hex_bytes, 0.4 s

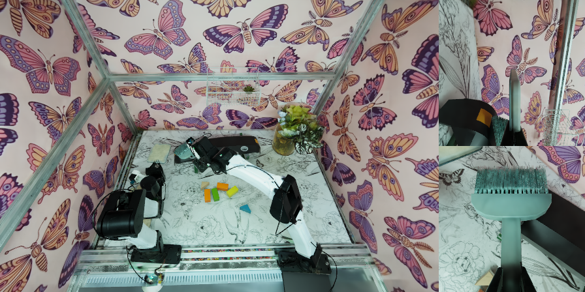R -86 705 496, -38 73 57, 71 -17 69, 19. L -300 733 496, -18 2 98, 0 -100 2, 3. Camera 898, 1 77 63, 100 -1 0

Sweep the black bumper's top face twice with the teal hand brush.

7F87FB80680D7FE804FFF800800800800800800FFF
